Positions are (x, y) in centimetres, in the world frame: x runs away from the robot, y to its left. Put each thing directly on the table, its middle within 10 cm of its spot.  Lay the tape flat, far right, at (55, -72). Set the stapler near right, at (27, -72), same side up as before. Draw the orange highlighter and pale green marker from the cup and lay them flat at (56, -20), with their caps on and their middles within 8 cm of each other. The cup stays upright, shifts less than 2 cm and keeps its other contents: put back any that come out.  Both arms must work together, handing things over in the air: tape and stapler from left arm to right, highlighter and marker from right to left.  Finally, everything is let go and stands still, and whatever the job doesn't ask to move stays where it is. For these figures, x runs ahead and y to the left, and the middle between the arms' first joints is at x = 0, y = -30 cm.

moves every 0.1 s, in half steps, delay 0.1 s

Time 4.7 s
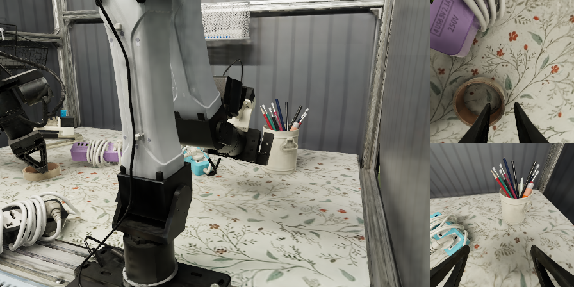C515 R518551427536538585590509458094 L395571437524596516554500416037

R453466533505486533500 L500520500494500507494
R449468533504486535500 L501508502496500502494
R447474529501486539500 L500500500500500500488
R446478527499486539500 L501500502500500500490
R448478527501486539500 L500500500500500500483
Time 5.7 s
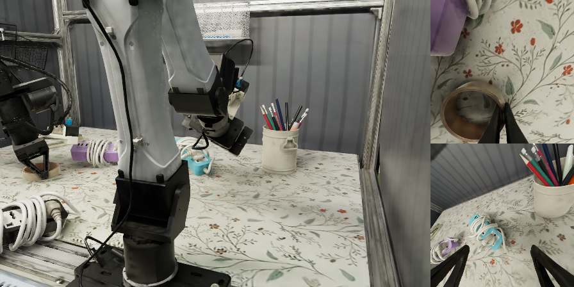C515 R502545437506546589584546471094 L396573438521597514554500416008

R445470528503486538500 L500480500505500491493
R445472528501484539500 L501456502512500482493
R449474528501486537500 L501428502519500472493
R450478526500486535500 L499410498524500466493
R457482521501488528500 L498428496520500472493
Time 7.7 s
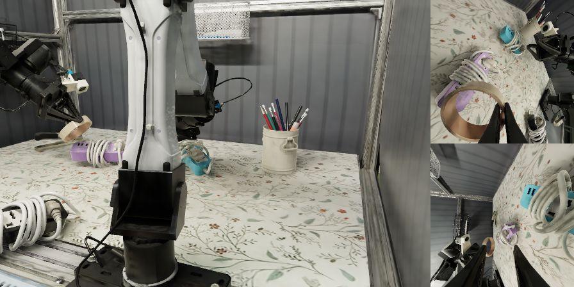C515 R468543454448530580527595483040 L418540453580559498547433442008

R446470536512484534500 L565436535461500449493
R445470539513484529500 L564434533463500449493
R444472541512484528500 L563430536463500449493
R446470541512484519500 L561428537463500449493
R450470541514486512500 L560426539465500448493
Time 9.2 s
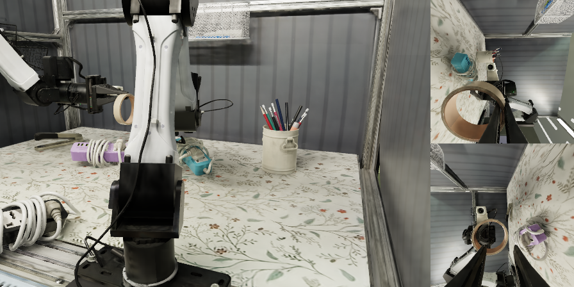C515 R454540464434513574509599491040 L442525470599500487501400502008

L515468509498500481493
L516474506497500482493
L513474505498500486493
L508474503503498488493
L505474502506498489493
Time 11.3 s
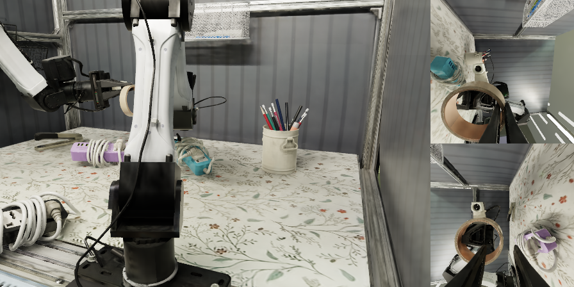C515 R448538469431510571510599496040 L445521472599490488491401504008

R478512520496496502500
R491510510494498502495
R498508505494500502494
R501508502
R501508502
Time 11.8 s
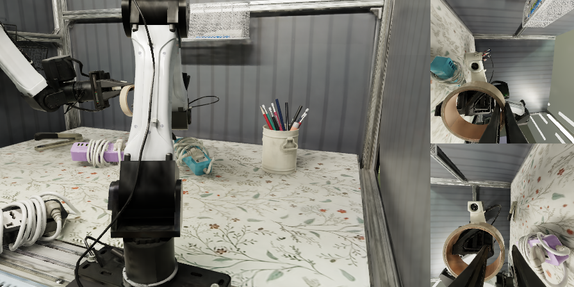C515 R446539472429509570510599497034 L445521472599490488491401504008

R501508502
R501508502
R501508502496500502490
R501506502496500502490
R501502502498500501495
hold
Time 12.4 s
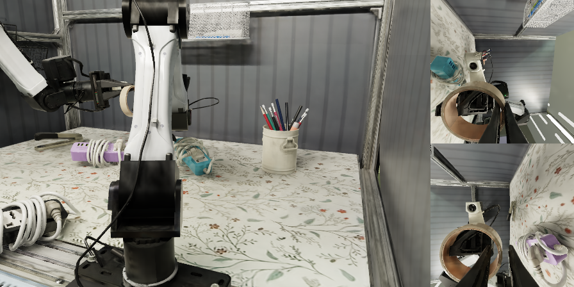C515 R446540472429510570509599494025 L445521472599490488491401505008

hold
hold
R500498500500500500487
R500500500500500500487
R500500500500500500493
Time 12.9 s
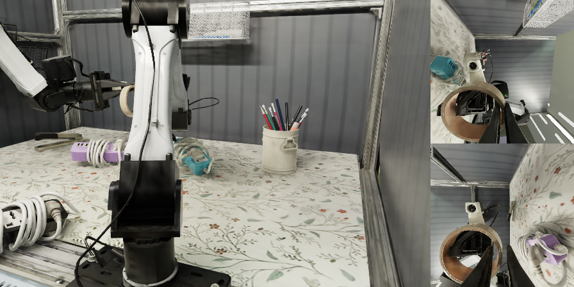C515 R446540472429510570509599494012 L445521472599490488491401505008

hold
hold
hold
R500498500502500499487
R500498500502500499487
R500498500502500499492
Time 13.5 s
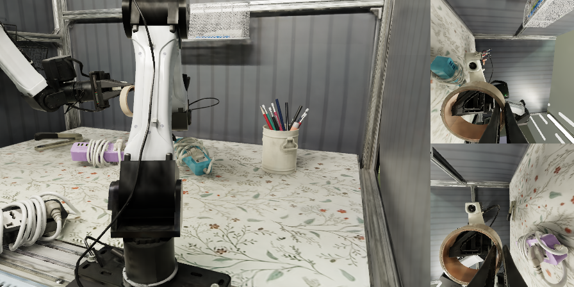C515 R446540472429511570508599494008 L445521472599491488491400504008

R499498498502500499492
R500498500502500499492
L498500501500500500529
L498500501498500501529
L498498501500500500522
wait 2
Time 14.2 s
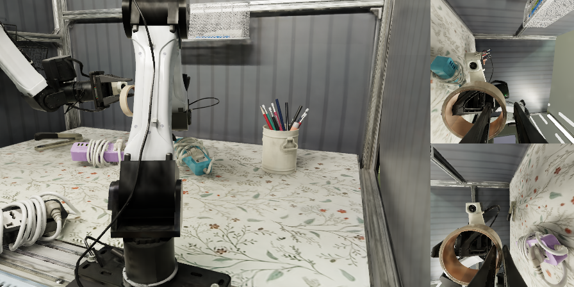C515 R446540472429510570509599494008 L445521472599491488491400504035

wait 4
R518498481497504499492 L475502502496496502500
R537496465496508500492 L450504506494490502500
R561498450492508491492 L435510506499488507540
R578482449493510483492 L427502512507486510540
R586472457495508478492 L433492511515486509525
R584484453491506473492 L445500508523490514500
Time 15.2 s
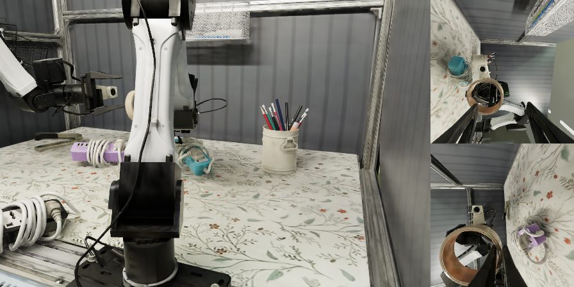C515 R455540465433518573514598489008 L435523475600495496495400506076

R579506446483504470492 L453516507528492519500
R576522444477502471492 L457526507527494523500
R576526439475502472492 L457532507528494525500
R575524437477502471492 L455532506531494526500
R572516441478502470492 L457532506530496524500
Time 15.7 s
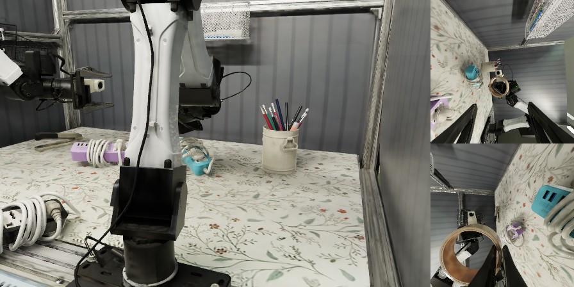C515 R471541457441536573531593479008 L428525478600507502507401490077

R575506442480500469492 L457532506533496525500
R579502445480502469492 L457530507533494525500
R579502445482502468492 L458526509533494525500
R580506442480504467492 L458520514534492524500
R581506439480504467492 L457518516536492524500
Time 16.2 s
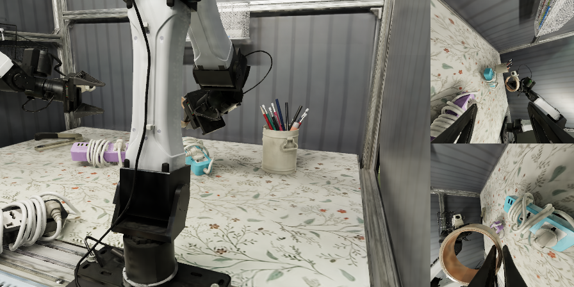C515 R486543449450553569546583470008 L421531481598520508522406475077

R577504441480504469493 L458516518536492524500
R581502439480504467492 L458514518538494523500
R580502438480504467493 L458512518539494525500
R578500438480504467493 L459510520538494523500
R578498438480504467492 L459508520539492525500
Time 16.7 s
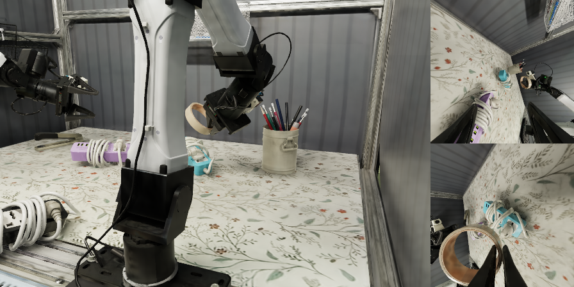C515 R502545441464568564560569460008 L414536484593531517536416459077

R580498438480504467493 L457508521539492525500
R578496438480504469493 L458508518538492523500
R580498438480504469492 L456512519536494524500
R580500438478504470493 L455518517537492525500
R577502441478504470493 L455524513533492525500
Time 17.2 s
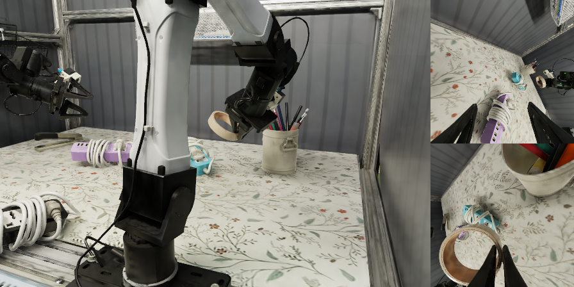C515 R518546433480579557571552452008 L407537489588538529548431445077

R580506442478504470493 L453524512533492527500
R580512444477504473493 L452522514535492526500
R579516446478504475493 L452518514534492524500
R582524447478506475493 L454518513535492526500
R583530449476506475493 L453514518537492525500
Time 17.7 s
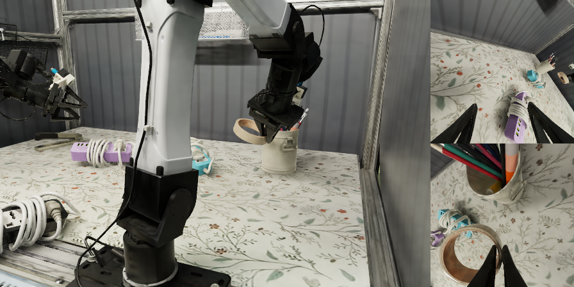C515 R534547425497586551578534447008 L400543492580545539560449438077

R580528453477506477493 L457508521539494525500
R585528459479506476493 L453508522538492523500
R588528462481506476493 L453508522539492525500
R587528465483506477493 L453508522536492524500
R590530472483506477493 L450508526538490523500
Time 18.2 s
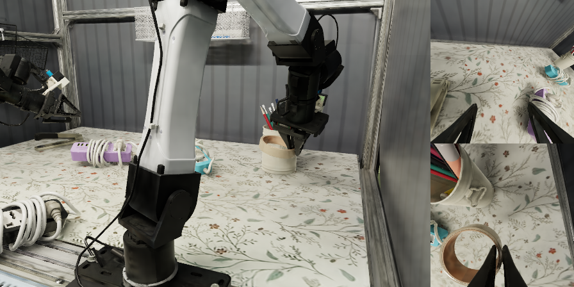C515 R549554419511591541580516443008 L393547495571548551568469434077

R593530478485506476493 L445508528538488523500
R582524482487506480493 L449510524533488521500
R578526499490506482493 L441514530533486521500
R578528514491506484493 L431520538534482523500
R569528534493506488493 L420532543526476519500
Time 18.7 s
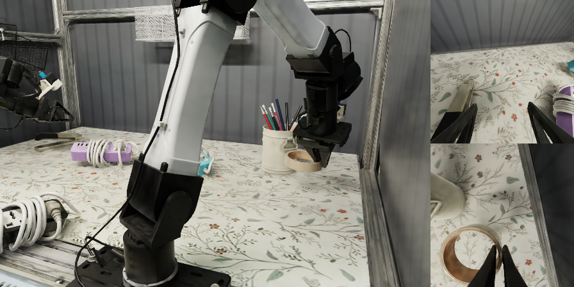C515 R563560420522591535581503441008 L383549501561545565576490436077

R558526543495506493493 L414540543515472515500
R541520539495504498493 L423536538511474511500
R529518538496504500493 L434538533508484508500
R515522530494504502493 L447542525505494507500
R507526521493506505493 L458544518501502506500
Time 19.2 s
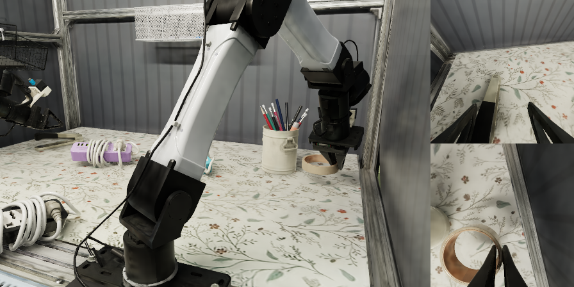C515 R574564429527590535581498441008 L369557509548546575585498447077

R502526510494506507493 L473530514502506504500
R498526501492508508493 L488518514505512502500
R498526494492508508493 L496514511505516502500
R495526493492506508493 L498518505503518501500
R494526492493506509493 L497518503503516501500
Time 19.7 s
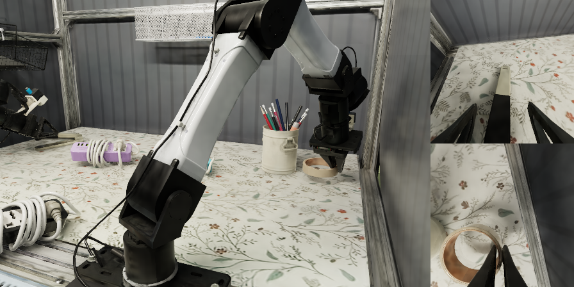C515 R575568432526590534581498441008 L365563511549547573583499445077

R493522490492506508493 L498518501501514502500
R494522492492506508493 L501514497501512502500
R493524490492506508493 L502510495500510500500
R493526490492506508493 L502508495500506500500
R492522491492506508493 L502510495
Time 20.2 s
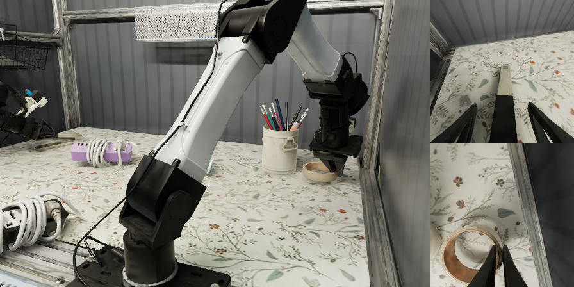C515 R575571432525591532581499441008 L364563512552547571581500441077

R493516490494506507493 L500510496
R494510492494506507493 L500510496
R493508490496506506493 L500508496
R493508490496506506493 L500506496
R492510491494506507493
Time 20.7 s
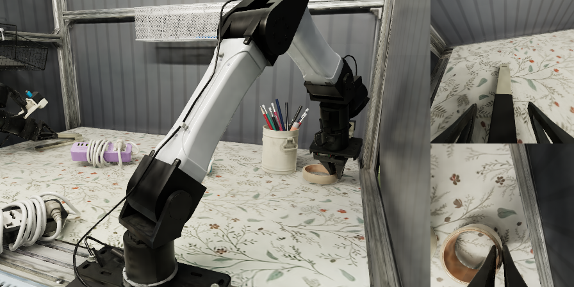C515 R575571432525592532581499441008 L364565511553547570580500440077

R492510491494504507493
R494508492495504504493
R496504495
hold
hold
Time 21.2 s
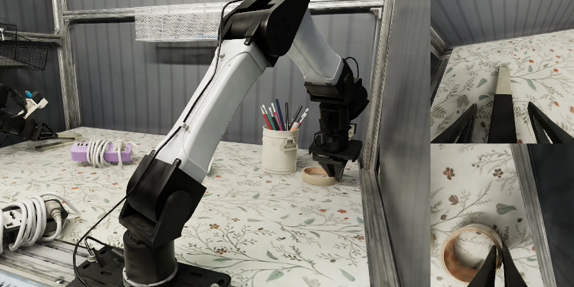C515 R574572431523593529579500439008 L364564512553547571580500440077

L499504498
L498504496
L499504498
hold
hold
hold
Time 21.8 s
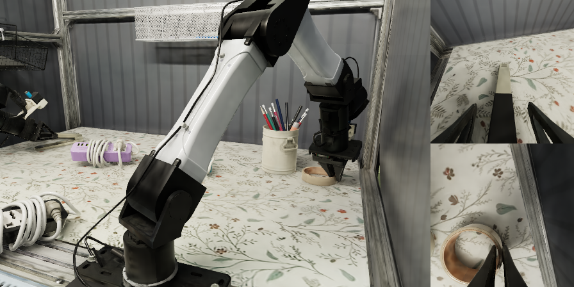C515 R574572431523593529579500439008 L364565511553547570580500440077

R500500500500498500525 L499512498497506503500
R500500500500498500525 L498526496495510509500
R500500500500500500518 L498536496493510509500
L500536500492508508500
L502526504493506505500
L503516507494504502500
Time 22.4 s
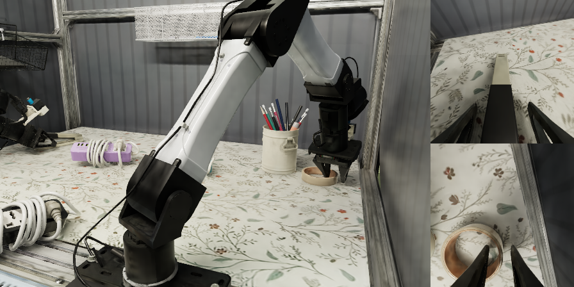C515 R574572431523593529579500439031 L364572510554552566577500437077

R502476499503500497500 L501506508498502501491
R502452499506500493500 L501500508498502501491
R491426495511496491500 L501496508500502500483
R479400492516492487500 L501494508500502500488
R482402493516492487500 L501494508500502500493
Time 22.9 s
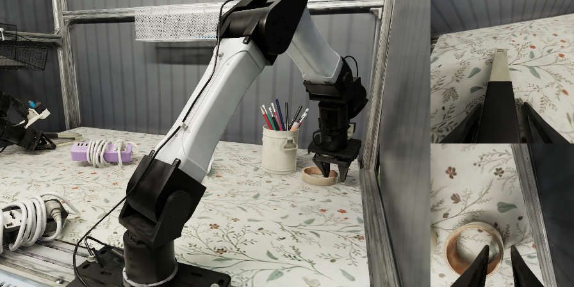C515 R572569429523593529580499439031 L364573510554553565577500436058

R467410494519482489500 L501494508500500500484
R449430492517474495500 L501496506500500500484
R435450485514470498500 L501498502499500498491
R430446484517468499500 L500500500499500498460
R427438488521464498500 L500500500499500498460
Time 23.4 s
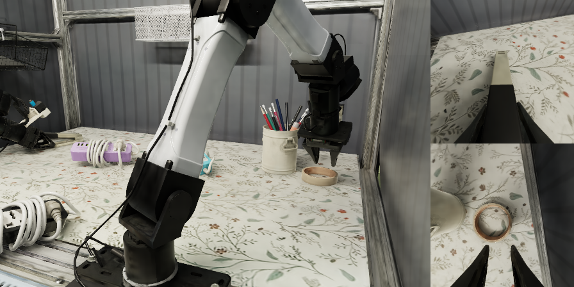C515 R563559425520591537586502449031 L364573511555553565577500436036

R433440492521466498500 L500500500500500500464
R431440497521464498500 L500500500500500500464
R424444500521460498500 L500500500500500500464
R431454501517466499500
R422456505518462501500 L502484499
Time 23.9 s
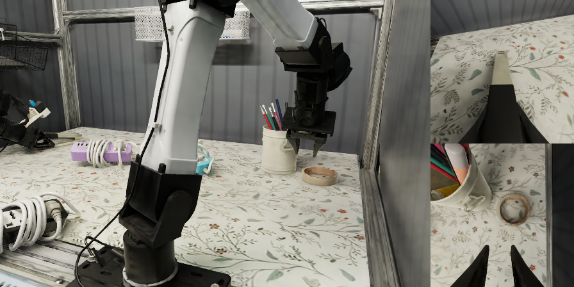C515 R550552423511587548594505467031 L364573511555553565576500436036

R415456510519458503500 L504468498
R427464507516466502500 L504466498
R427466512517464504500 L522450486500502500490
R424468515517464504500 L544434475502506499490
R426470514517466504500 L550426474504506500490
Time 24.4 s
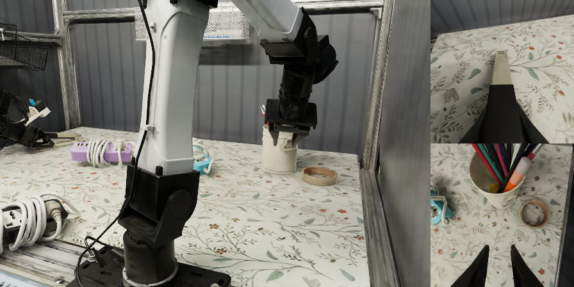C515 R538548425500584554599508487031 L365571509555556562576497436036

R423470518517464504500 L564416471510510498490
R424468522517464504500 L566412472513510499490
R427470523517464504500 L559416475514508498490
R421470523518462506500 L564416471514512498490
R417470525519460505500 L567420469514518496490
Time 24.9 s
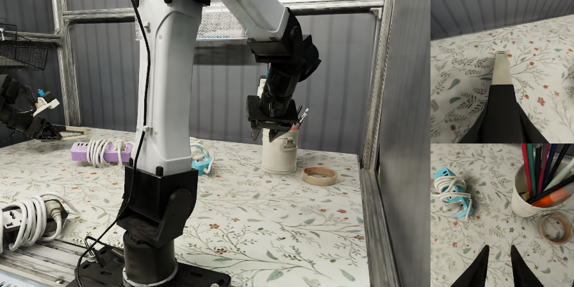C515 R526546429487580558599510508031 L377563501560557556570496429036

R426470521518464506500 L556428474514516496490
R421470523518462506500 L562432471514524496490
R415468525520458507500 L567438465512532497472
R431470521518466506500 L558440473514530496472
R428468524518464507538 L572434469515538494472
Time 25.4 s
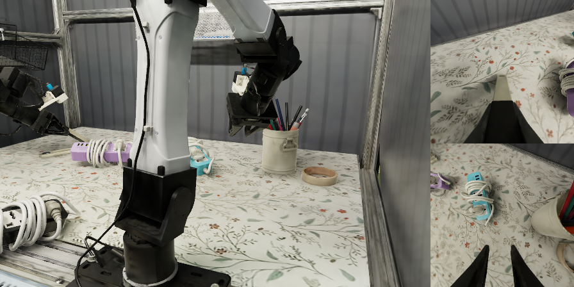C515 R512544434472576559594511531031 L388559494566559546560495420029

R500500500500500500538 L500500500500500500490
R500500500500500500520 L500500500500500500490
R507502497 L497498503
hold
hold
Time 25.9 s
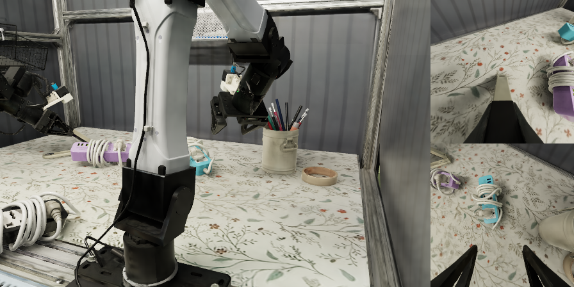C515 R509544435470576558593510536069 L390559492569559542556494417029

L498504501506498499490
L497512499508498499490
L494522496514496496490
L491532493515496496490
L488536492514496496490
L486538493510494498490
L486534493504494500540
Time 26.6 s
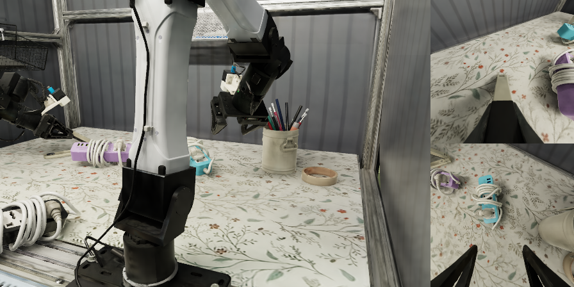C515 R509544435470576558593510535069 L390561492572551548555500417029

L488530492500494504540
L488526492498494505540
L492510497502496504510
L493506499
L493506499
